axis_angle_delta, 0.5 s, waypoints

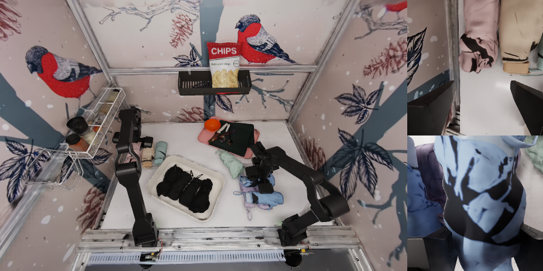R 246 -219 67, 0 0 -100, 100 2 0, 39. L 398 443 155, -5 32 -95, 5 -94 -32, 62. Camera -131 62 875, 65 0 -76, -1 -100 -1

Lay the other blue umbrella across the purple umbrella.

right position: 0.0 0.0 -0.4; rotation: -0.65 0.25 -0.72 0.2; gripper: 7.3
left position: 0.0 0.0 0.0; rotation: -0.33 -0.32 -0.89 0.1; gripper: 6.3
